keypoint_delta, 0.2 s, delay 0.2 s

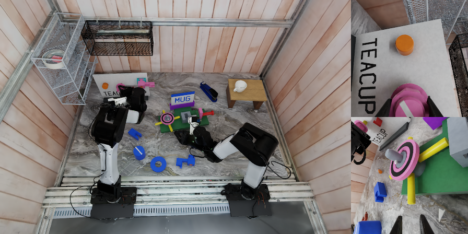R 29 892 469, -70 40 59, 63 74 24, 22. L -281 813 688, -69 11 72, 7 -98 21, 40. Camera 950, 2 84 54, 100 -2 0

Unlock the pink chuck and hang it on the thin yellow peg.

R500500500503504501497497499 L498503507498539492503461509
